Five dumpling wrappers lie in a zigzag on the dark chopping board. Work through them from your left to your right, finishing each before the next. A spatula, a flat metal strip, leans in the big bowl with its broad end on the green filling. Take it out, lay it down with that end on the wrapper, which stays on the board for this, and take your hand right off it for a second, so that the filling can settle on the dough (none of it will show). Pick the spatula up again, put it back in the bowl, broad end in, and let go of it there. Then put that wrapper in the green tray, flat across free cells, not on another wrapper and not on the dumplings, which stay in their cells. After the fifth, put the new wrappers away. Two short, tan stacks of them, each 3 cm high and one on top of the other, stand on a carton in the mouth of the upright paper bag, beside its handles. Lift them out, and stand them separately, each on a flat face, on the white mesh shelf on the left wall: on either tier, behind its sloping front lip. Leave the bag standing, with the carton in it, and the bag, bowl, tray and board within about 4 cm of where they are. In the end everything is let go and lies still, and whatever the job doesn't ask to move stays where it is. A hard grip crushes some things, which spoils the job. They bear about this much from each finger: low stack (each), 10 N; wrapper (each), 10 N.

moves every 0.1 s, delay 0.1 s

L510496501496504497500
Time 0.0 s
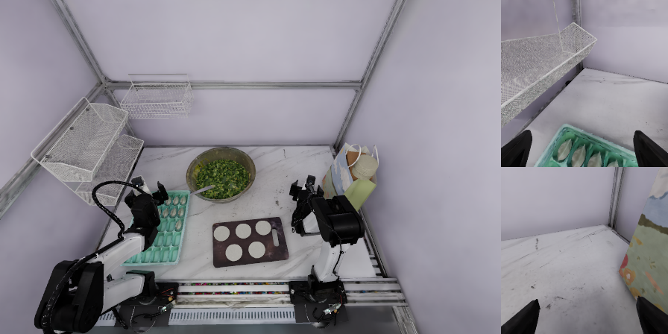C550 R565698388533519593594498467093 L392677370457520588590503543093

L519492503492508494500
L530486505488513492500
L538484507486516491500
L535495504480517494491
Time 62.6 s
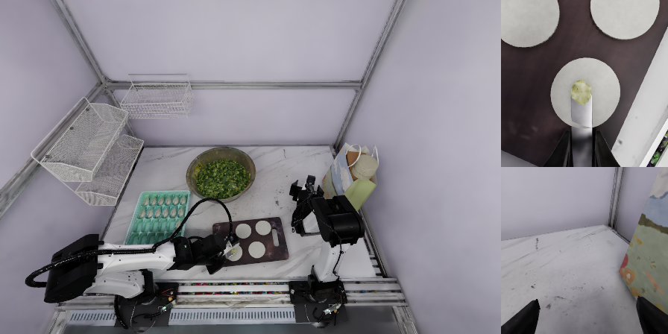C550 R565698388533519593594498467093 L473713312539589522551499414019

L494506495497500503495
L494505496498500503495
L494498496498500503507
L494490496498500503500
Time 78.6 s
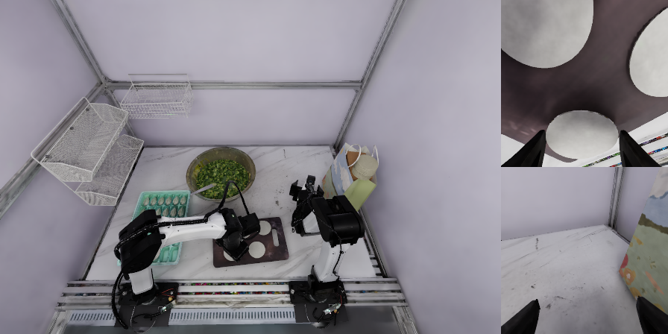C550 R565698388533519593594498467093 L480711316496600496577500436065

L505480502502500496500
L506480502502500495500
L506480503502500495500
L506482502502500495500
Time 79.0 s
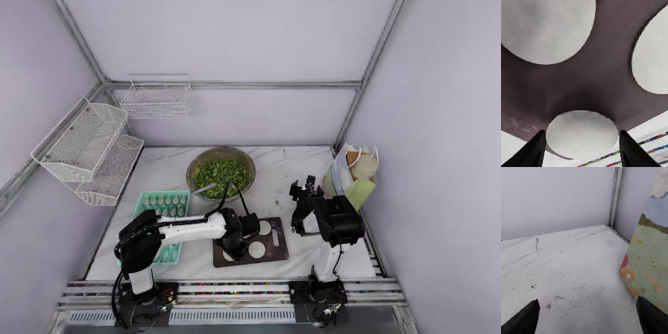C550 R565698388533519593594498467093 L480710316496600496577501436065

L505485502502500496500
L502492501
hold
hold
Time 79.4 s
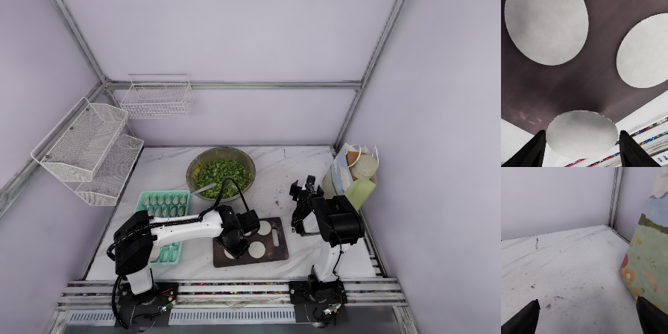C550 R565698388533519593594498467093 L482705317500600498577499436065

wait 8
L493498500
L486494501
L472493502500502500500
L461492502500504500500
L453495504499505501500
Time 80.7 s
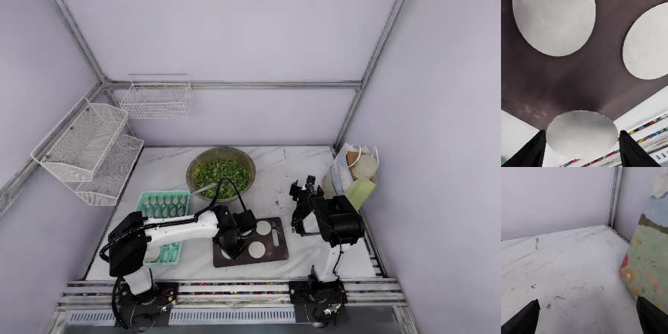C550 R565698388533519593594498467093 L476704316501600498576498436065

L452497504499506501500
L453500503499507501500
L452501502499508501500
L453501502499508501500
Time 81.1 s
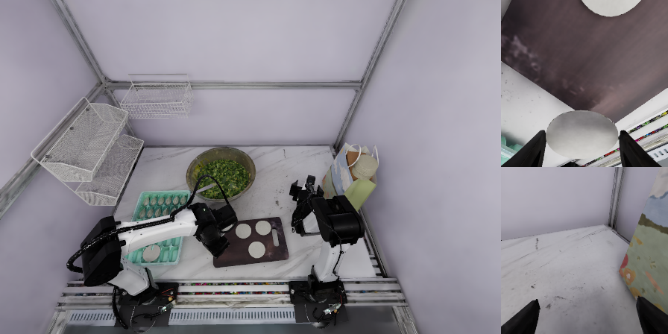C550 R565698388533519593594498467093 L461702318501600498575498433065

L453502502499508501500
L468502500499507501500
L467503499498507502500
L464503500498508502500
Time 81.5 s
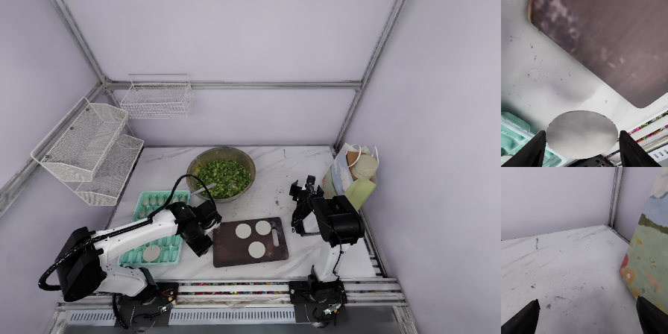C550 R565698388533519593594498467093 L449702319501600499572498430065

L455503501498507502500
L452501501499508501500
L453501500498509501500
L453502499498510501500
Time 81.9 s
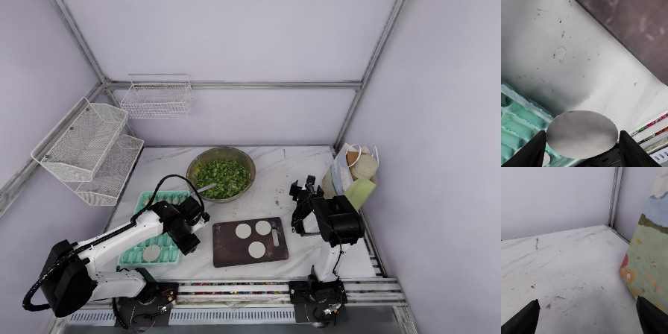C550 R565698388533519593594498467093 L435701322502600500571499429065

L454502498497511502500
L454502497497512501500
L455501497497512501500
L455501497497513501500
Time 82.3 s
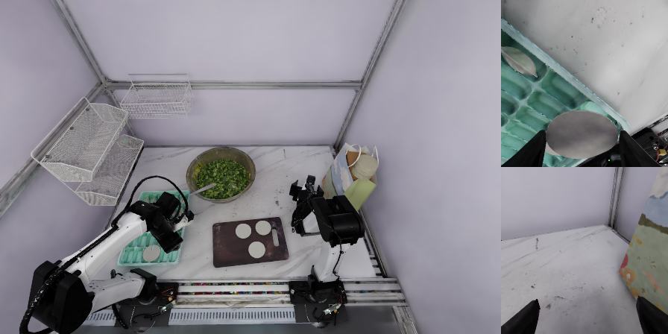C550 R565698388533519593594498467093 L419701323501600501569500428065

L456500496497513501500
L456501497496514500500
L457502497497514500500
L458503499497515499500
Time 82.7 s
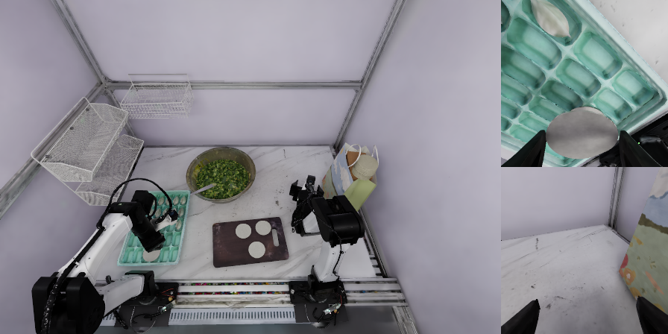C550 R565698388533519593594498467093 L404700323500600500566500425065

L458503501498515499500
L461509504499515499500
L465511507501514500500
L471513509501513500500
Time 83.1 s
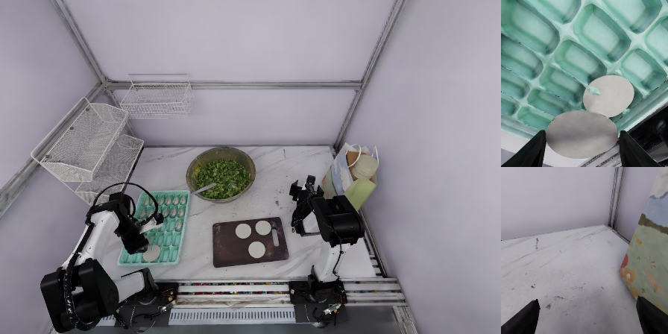C550 R565698388533519593594498467093 L391702322500600496560497420065

L479511508501511500500
L485513506501509500500
L490514505501506500500
L492516502500504499500
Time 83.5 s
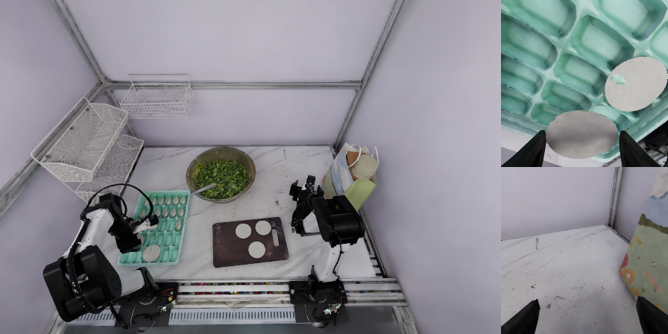C550 R565698388533519593594498467093 L385705325499600498554499416065

L495517500499503499500
L495515500
L497514500
L498514500
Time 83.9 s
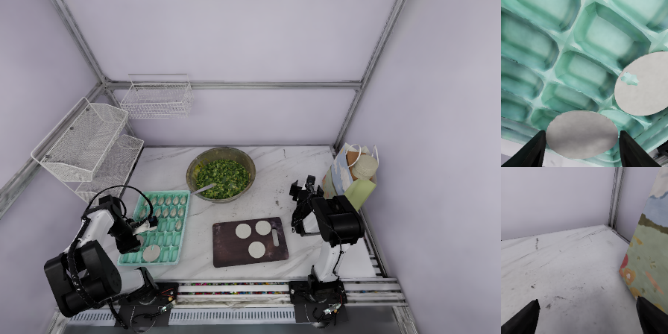C550 R565698388533519593594498467093 L383709325499600498552499415065

L499515499
L499512498
L499509498
L500506498
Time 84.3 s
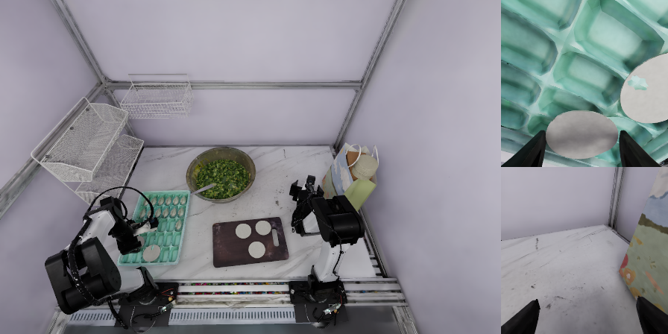C550 R565698388533519593594498467093 L383711325498600499552500415065

L501506498
L501506497
L501506497498501498506
L501505497498501498506
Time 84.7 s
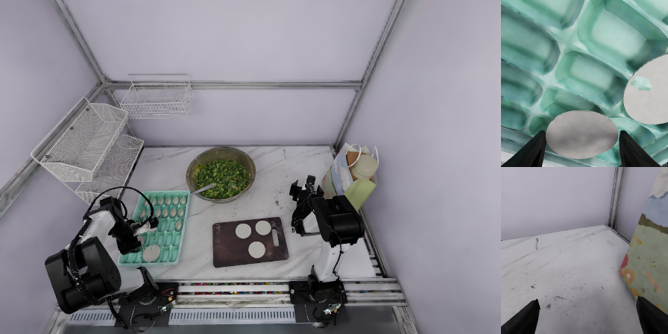C550 R565698388533519593594498467093 L383712325499600498552499415066

L501503498499501498505
hold
hold
hold
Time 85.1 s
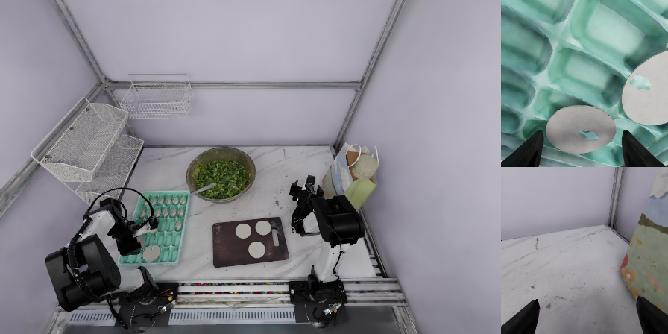C550 R565698388533519593594498467093 L383712324499600497551498414070

hold
hold
hold
hold
hold
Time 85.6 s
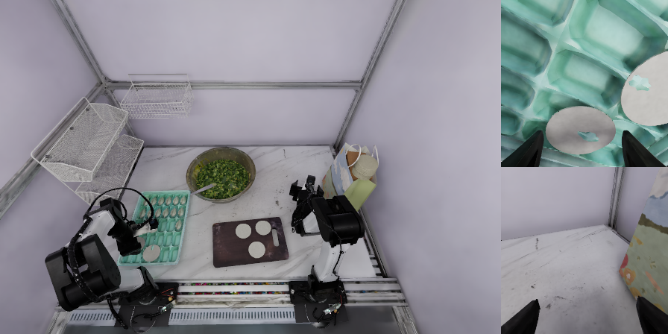C550 R565698388533519593594498467093 L383713325500600497551498414070

hold
hold
L500489500
L500478500500499500500
L507462507501498500500
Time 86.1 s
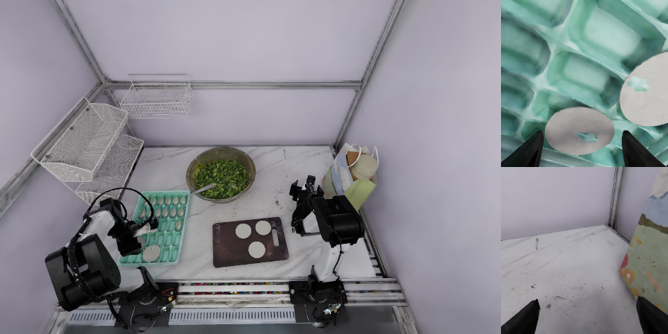C550 R565698388533519593594498467093 L384712324501600496551496414070

L513449515502497501500
L527444524502494500495
L538446526500491499495
L545450527499487497495
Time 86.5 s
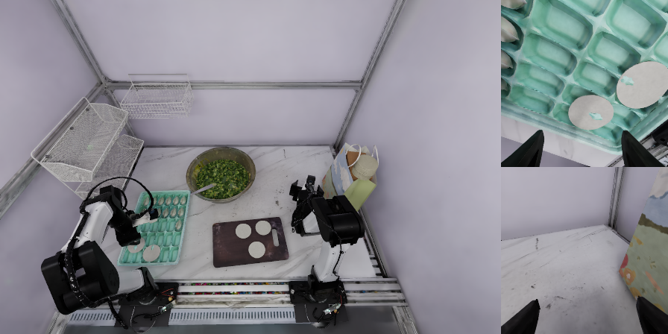C550 R565698388533519593594498467093 L389696333499600501551501414067

L546453528498485497500
L541462525498484497495
L536468521498485498495
L532473518498486499495
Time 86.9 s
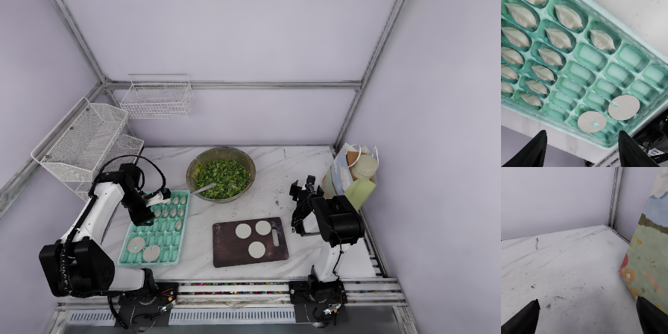C550 R565698388533519593594498467093 L403684343502600501557499418061

L523480513498489500495
L523482516500490500495
L525483518500490499500
L532481525502491499500
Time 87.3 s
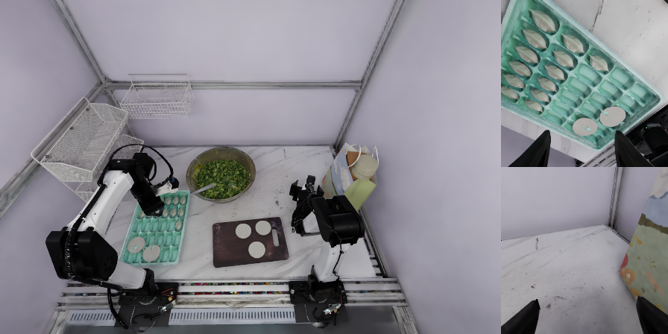C550 R565698388533519593594498467093 L411679348503600499563497423056

L525484520502493499500
L526488520502492499495
L527490522502492500495
L533490529502492499495
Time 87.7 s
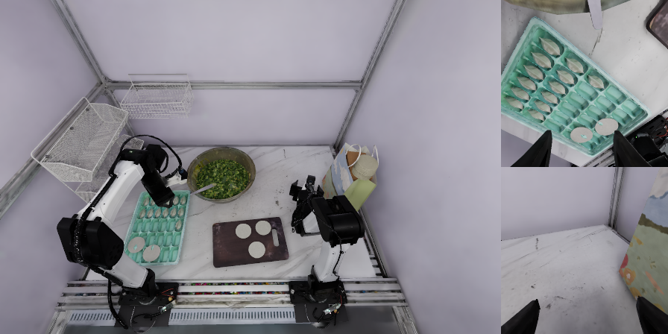C550 R565698388533519593594498467093 L419676355504600499567496426052

L527492523503493500495
L526496522503492499495
L527498523503492499495
L534500530504492499495
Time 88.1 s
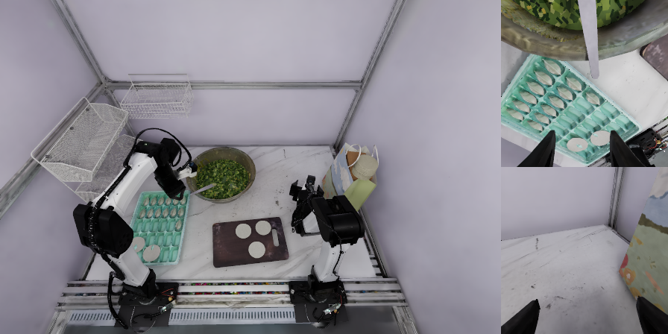C550 R565698388533519593594498467093 L428676362505600499570496429046

L527500525504494499495
L526503523503494500500
L524503523503494501500
L525504525503495501500
